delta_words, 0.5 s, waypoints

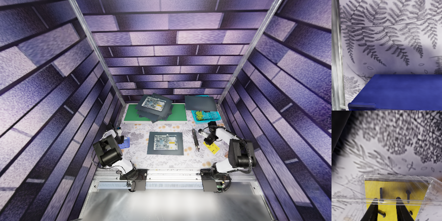R 361 890 341, 0 100 2, 76 -2 65, 26. L -431 891 345, -11 99 10, 99 9 14, 21. Camera 920, -1 78 63, 100 2 0

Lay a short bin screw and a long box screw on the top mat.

R left 3 down 10 near 4 tipnear 1 open 1 L right 1 down 11 near 3 tipaway 0 close 1
